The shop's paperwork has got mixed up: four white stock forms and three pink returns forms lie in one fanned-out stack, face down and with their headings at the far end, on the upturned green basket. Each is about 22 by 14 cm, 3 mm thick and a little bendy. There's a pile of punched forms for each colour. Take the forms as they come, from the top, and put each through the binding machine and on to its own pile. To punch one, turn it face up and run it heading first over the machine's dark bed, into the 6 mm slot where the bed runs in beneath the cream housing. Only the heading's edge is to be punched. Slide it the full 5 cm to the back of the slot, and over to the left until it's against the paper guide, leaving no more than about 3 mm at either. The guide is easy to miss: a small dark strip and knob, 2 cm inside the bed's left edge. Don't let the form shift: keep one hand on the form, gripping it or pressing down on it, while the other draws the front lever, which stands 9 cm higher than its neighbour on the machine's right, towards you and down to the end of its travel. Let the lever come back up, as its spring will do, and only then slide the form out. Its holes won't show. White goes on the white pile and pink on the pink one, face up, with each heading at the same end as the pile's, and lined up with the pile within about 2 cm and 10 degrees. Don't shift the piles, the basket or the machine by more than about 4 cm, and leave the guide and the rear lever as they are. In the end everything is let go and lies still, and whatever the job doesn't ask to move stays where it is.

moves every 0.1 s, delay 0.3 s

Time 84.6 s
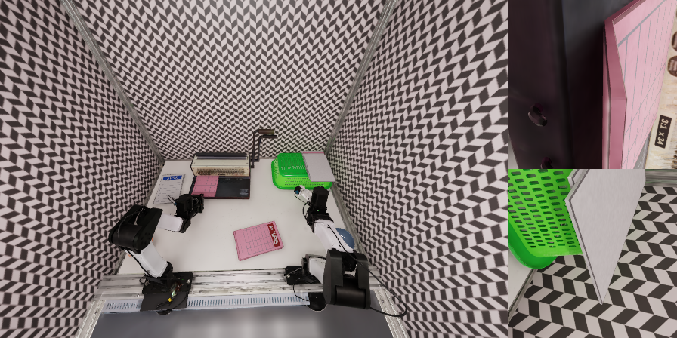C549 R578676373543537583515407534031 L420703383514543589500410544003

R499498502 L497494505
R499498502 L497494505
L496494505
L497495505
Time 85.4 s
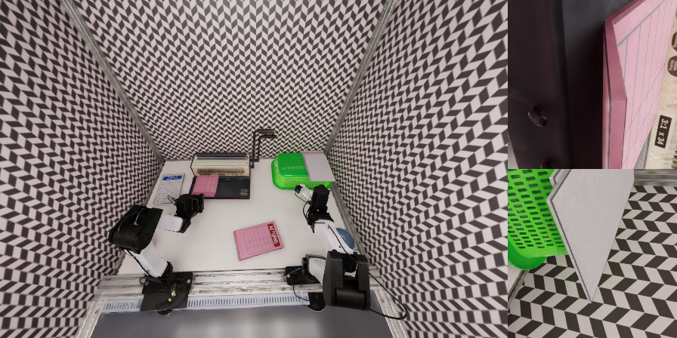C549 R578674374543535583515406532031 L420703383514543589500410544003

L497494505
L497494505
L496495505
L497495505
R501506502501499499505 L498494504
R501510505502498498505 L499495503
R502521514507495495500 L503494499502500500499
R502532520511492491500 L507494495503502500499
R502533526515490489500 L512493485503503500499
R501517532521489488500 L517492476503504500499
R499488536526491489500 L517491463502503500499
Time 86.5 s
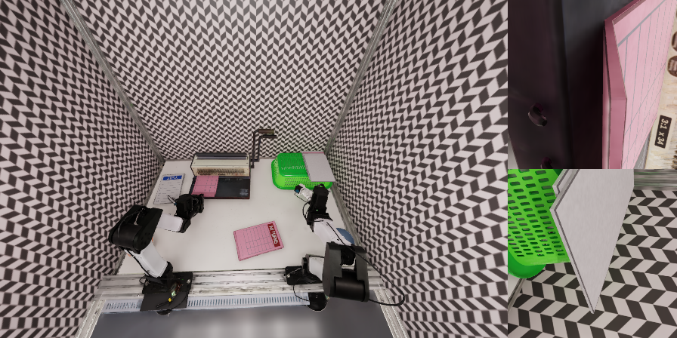C549 R579683377541534585513406531035 L420703383514543589500410544003

R498471536528493491500 L518490455502503499499
R498460534525495493500 L515482452502502499499
R498464529521497495500 L512476452
R498476519513498496500 L511461458500503499499
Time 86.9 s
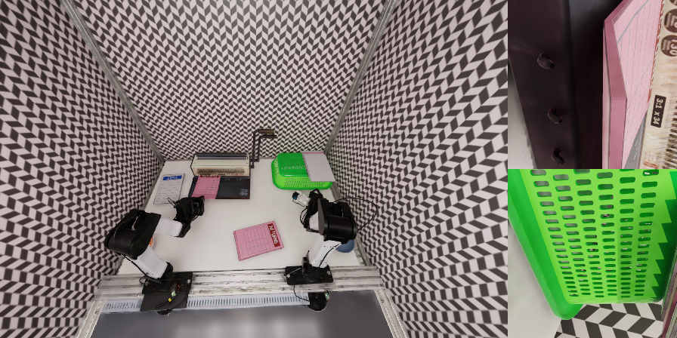C549 R580697385537528589506404527035 L422701377516540590501409541003

R498489513507499497500 L511455462497505500499
R498496507503499498500 L516454465493510502499
R497499505 L525453467491515503499
R497501502 L539460464490525504499
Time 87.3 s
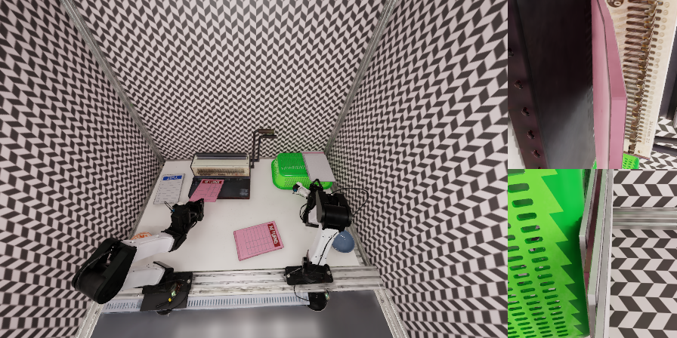C549 R581688394536508593502400508035 L427685365520530593499405531003

R497503500 L551469460490533505499
R496504499 L564483454491543505499
R496504499 L574490450494550504499
R497504499 L581497446497555503499
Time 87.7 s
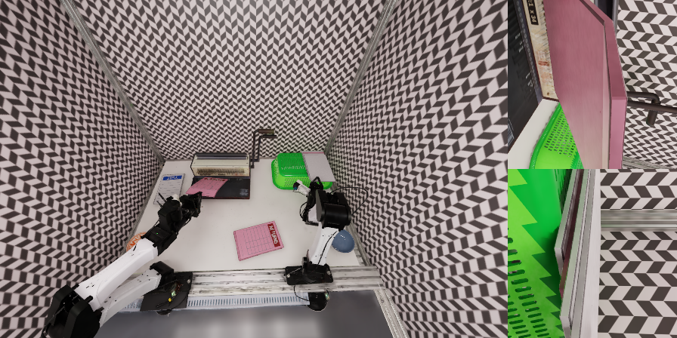C549 R581686396536506593501400505035 L434660359532525591501403526003

R497503499 L586499443500559501499
R498503499 L585498442502558499499
R498502499 L582494442504557496499
R499502498500500500465 L573488445506547494499
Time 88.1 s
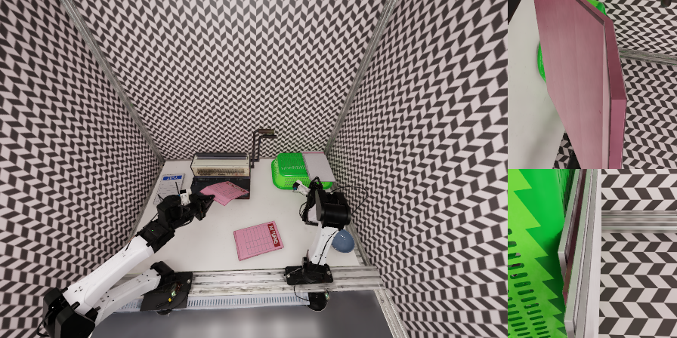C549 R581687396535506593501400506035 L454653348567529568515405526003

R500502498500500500465 L565480448508538492499
R500502498500501500486 L552484456507525493499
L541493466505516494499
L527510476504508495499
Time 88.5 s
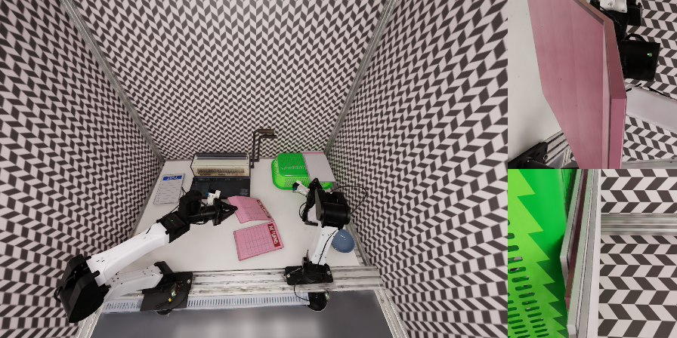C549 R580687396535505594500400505009 L479658335591532528527406519003

L518523484503504496499
L508539489501502498499
L503547491
R501495498 L495545490500502499499
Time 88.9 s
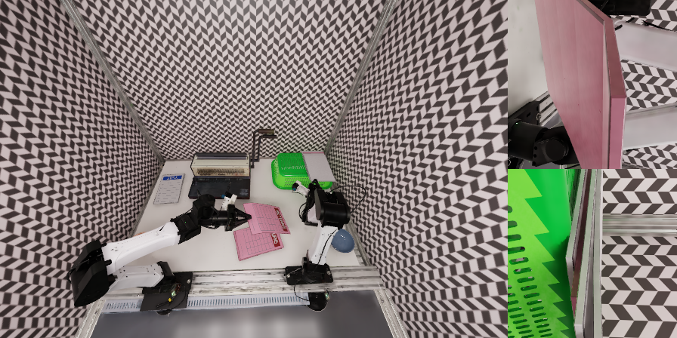C549 R580687396534505594500400505002 L492659325595527513526404509003

R501489497 L489541488501502499499
R501478495 L480535486501502501499
R501466493 L474534485501503504499
R502465493 L473539486500504507499
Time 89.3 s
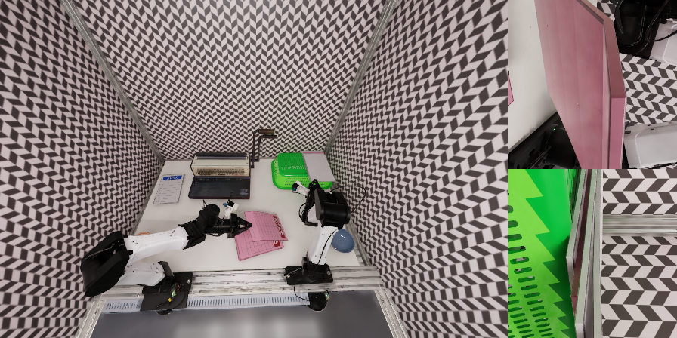C549 R580687396534505594500400506002 L491676324594531513529405512003

R502473494 L474542483499505509499
R503491496497500501499 L480543482499506509499
R503501497496500501499 L485546482498506509499
R503501498497500501499 L490541484498506506499
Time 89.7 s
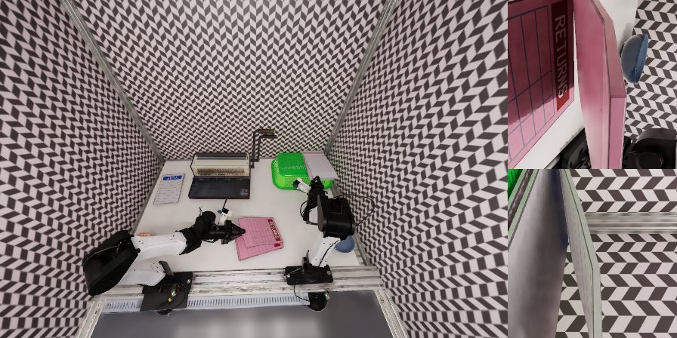C549 R579676394534501594499400502002 L482690323591539515537408514003

R502498499 L492533486498505504499
R502495499 L495519488500505501499
R502493499 L497510489501505499499
R501493499 L498505489500504499499
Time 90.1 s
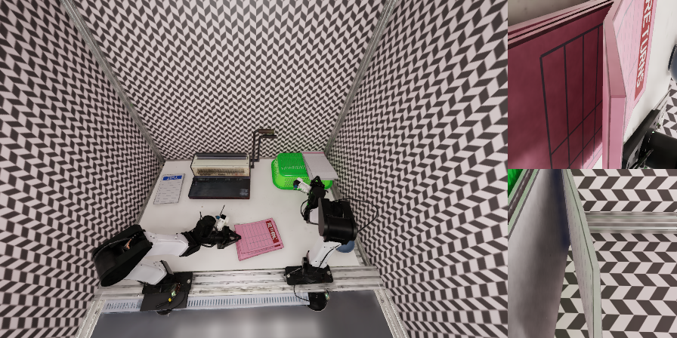C549 R579678394534506594500400506002 L477705321587548512546413517003

R501494500 L498504488499504499499
R501497500 L498504487498504500499
L497505487498504500499
L497506486497504500499
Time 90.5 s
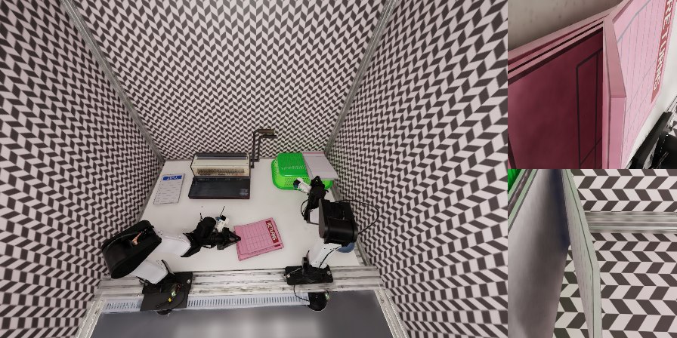C549 R579676393534505594500400506002 L477706321587547513545412514003

R500498501 L497506486497504501499
R500498501 L498505488497504501499
R500498501 L499503491498503500499
R500498501 L499503494
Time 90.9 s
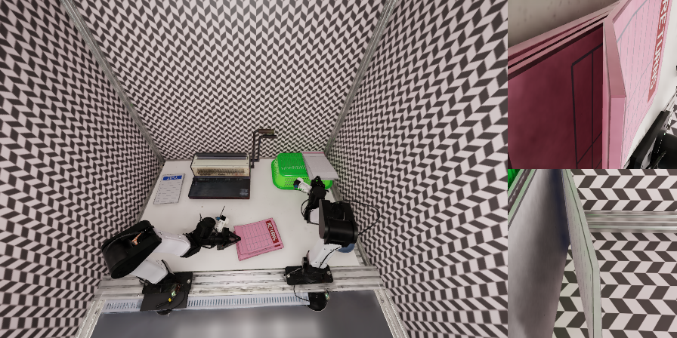C549 R579677393534506594500400506002 L477706321587547513545412514003

R500498501 L499502496
R500498501
R500498501
hold
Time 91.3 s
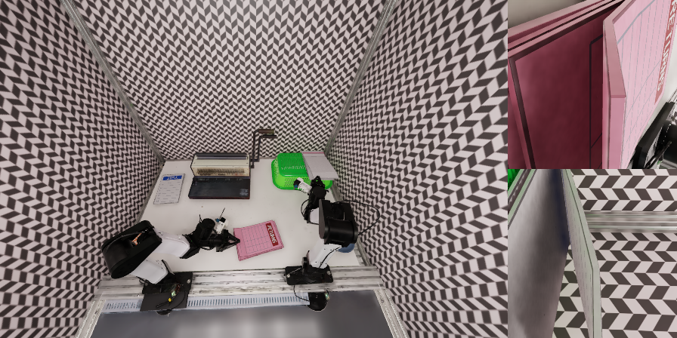C549 R579677393534506594500400506002 L476707319588547510546412515003

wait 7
R498495497501500501499 L501500500500500500521
R495491495501499503499 L501499500500500500521
R487478488503498508499 L501498501500500502515
R481470482503498513499 L501496501
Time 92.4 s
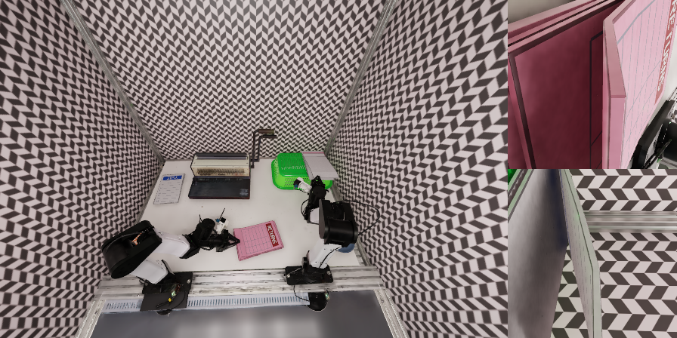C549 R579676394534505594500400506002 L476707318588547509546412515007

R470468475503496521499 L500493500498500509500
R463475472501495527499 L499489500498500515500
R461493472498494537499 L493486497496499522508
R461509474495494543499 L483491493493499528508
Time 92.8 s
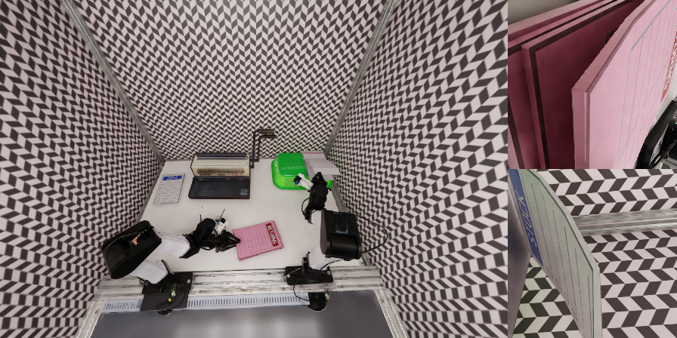C549 R576663390532498595507400496002 L476708318586550508548414517022

R460521477494494550499 L471488489493496525505
R458524478495494554499 L464482487494494519500
R458523478497495557499 L462468496500486507500
R459520478498496558499 L465455509505478497500
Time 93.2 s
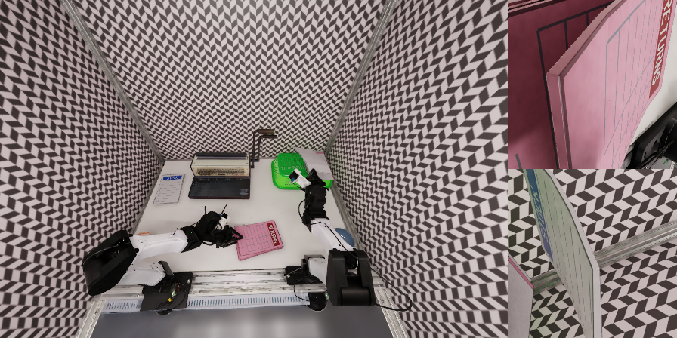C549 R559649381520499598547412489002 L477698319577563506561423518029

R457520479497497558499 L469449526509466492500
R456521479495498558499 L469450540511456491500
R453524481492499558499 L470453549511449491500
R452523482489501558499 L470451554512445489500
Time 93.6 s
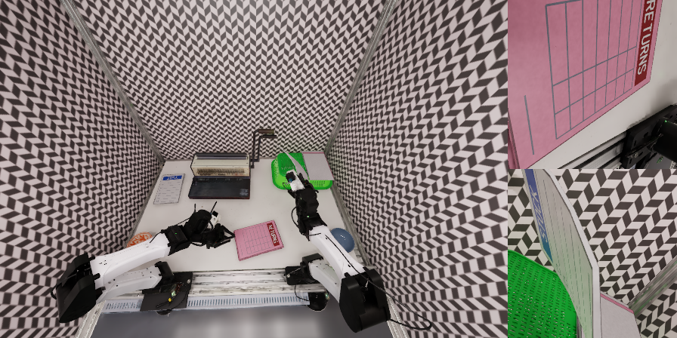C549 R544649375508503600584445495002 L469685318577562517559422521030

R451520483488502558499 L469443558515443487500
R450516485488503558499 L466434561518441484500
R449514486488504557499 L466433558519443483500
R448514487488504557499 L466436552519446484500
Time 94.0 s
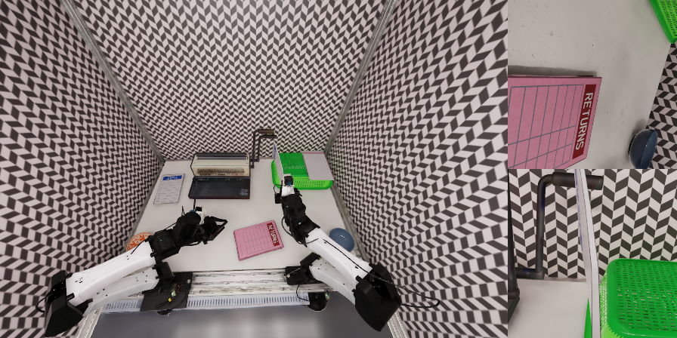C549 R524653368494510599600500506002 L462673329565553555541415533030

R445513488486505556499 L470451539515457487500
R442511490485506557499 L473460528512467488500
R437509492483506557499 L478470515509478491500
R434509493481507556499 L485476508507486492500
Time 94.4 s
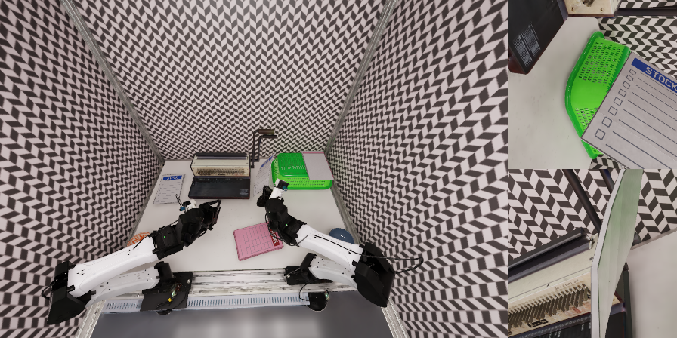C549 R504657363482516597584554506002 L456657345535536587516407532030

R438511494481506552499 L490483505505491495500
R443512494481506547499 L493487503504493496500
R461514495484505535499 L494488502503495496500
R472512496488504525499 L495489502503495496500
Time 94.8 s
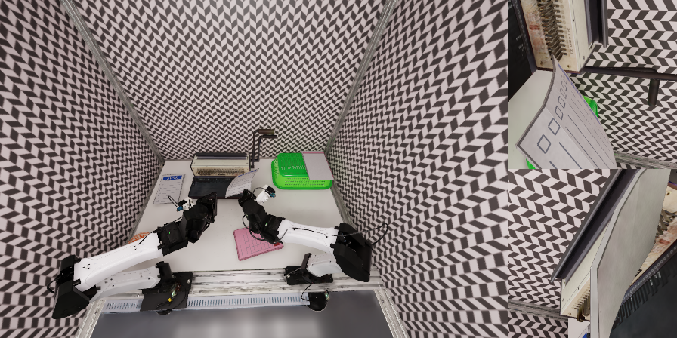C549 R480658360472520594541591493002 L452652350520528594505404528030

R487511497492504513499 L497490501503497497500
R493511498496503505499 L498493501502498498500
R497511498 L499496500
R499512499499501497499 L500498500
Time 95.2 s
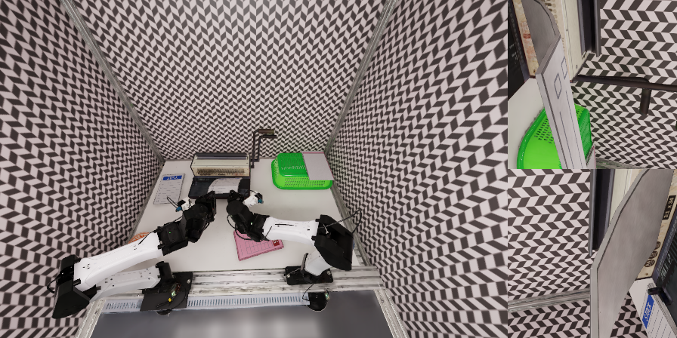C549 R466659358466522591501597477002 L451650350516526595502403526030

R500511499499501496499
R500511499499501495499
R500511499499501495499
R501508499500501495499
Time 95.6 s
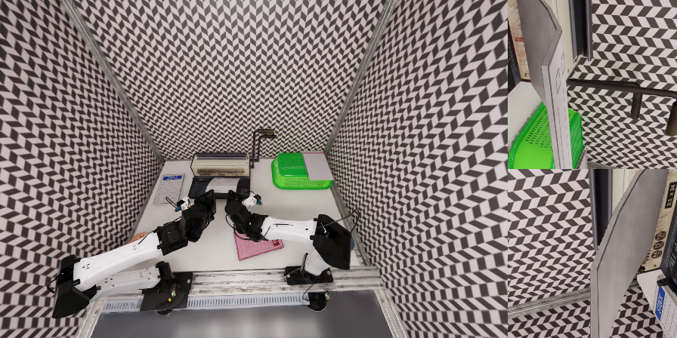C549 R466659358466522591497597476002 L450649351515525596501403525030

R502505500500501497499
R502502500
R502502500
R501502500
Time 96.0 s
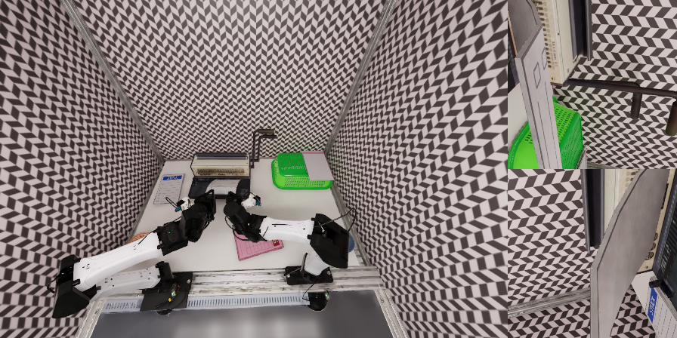C549 R465661358467523591499597475002 L450649350515525596501403525030

hold
hold
hold
hold
